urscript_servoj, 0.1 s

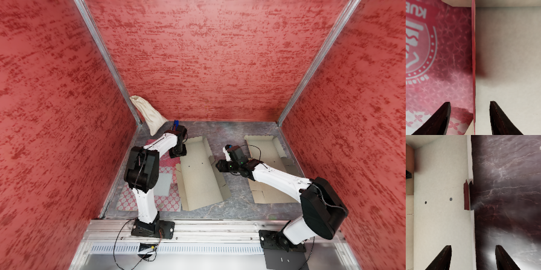R joints 39 98 60 -15 -8 32, 322 -18 80, 38 48 -79, 26 -88 -40, 49. L joints -11 113 82 -52 -8 -30, 391 253 44, 14 10 -99, 33 -94 -5, 45. Camera -43 67 800, 63 4 -77, 8 -100 1
servoj([0.6771, 1.7103, 1.0480, -0.2606, -0.1404, 0.5562]) # right
rq_move(112) # right
servoj([-0.1901, 1.9672, 1.4357, -0.9147, -0.1341, -0.5160]) # left
rq_move(125) # left

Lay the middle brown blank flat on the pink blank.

servoj([0.6816, 1.7261, 1.0016, -0.1646, -0.1757, 0.5257]) # right
rq_move(110) # right
servoj([-0.1908, 1.9793, 1.4215, -0.8881, -0.1550, -0.5317]) # left
